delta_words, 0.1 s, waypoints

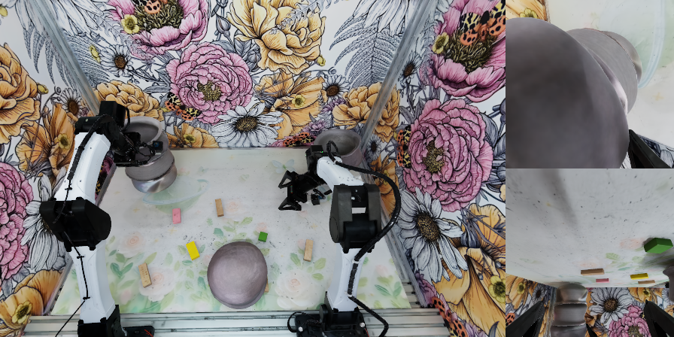R 110 753 528, -63 77 5, -7 0 -100, 93. L -405 637 620, -2 89 45, 6 45 -89, 67. Camera 862, 0 75 66, 100 0 0

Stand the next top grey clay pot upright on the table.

R near 1 cw 1 L right 1 down 1 near 2 cw 1 close 1
